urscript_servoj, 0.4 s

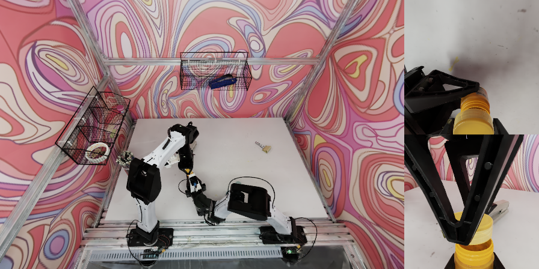R joints 75 131 55 73 54 0, 258 125 85, 94 34 -2, 34 -94 3, 32. L joints -27 109 97 -88 9 -117, 270 134 133, -23 -8 -97, 97 1 -23, 34. Camera -124 67 892, 64 -1 -77, -1 -100 0
servoj([1.3096, 2.2823, 0.9654, 1.2756, 0.9469, 0.0043]) # right
rq_move(166) # right
servoj([-0.4729, 1.8964, 1.6941, -1.5326, 0.1630, -2.0334]) # left
rq_move(161) # left

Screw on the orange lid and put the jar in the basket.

rq_move(255) # right
servoj([-0.4759, 1.9037, 1.6916, -1.5229, 0.1652, -2.0357]) # left
rq_move(194) # left
